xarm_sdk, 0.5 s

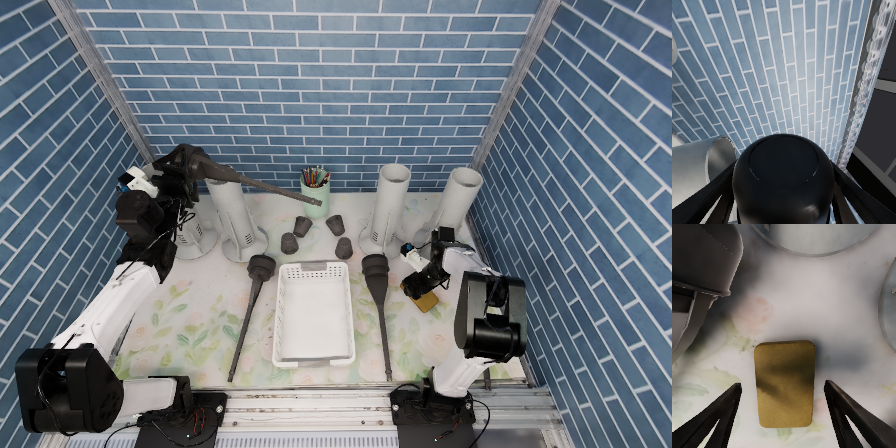R 322 -326 38, 19 14 -97, 55 -83 -1, 85. L 442 285 413, 98 -11 19, -21 -16 97, 86. Camera -128 -57 881, 64 -2 -77, -1 -100 1
right.set_servo_cartesian([322.2, -325.7, 38.4, -179.4, -13.9, 33.4])
right.set_gripper_position(786)
left.set_servo_cartesian([442.4, 285.1, 412.7, 78.7, -10.2, 85.8])
left.set_gripper_position(793)

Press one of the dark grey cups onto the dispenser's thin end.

right.set_servo_cartesian([364.8, -234.3, 122.3, -180.3, -16.5, 30.8])
right.set_gripper_position(792)
left.set_servo_cartesian([442.4, 285.1, 412.9, 78.7, -10.2, 85.8])
left.set_gripper_position(420)
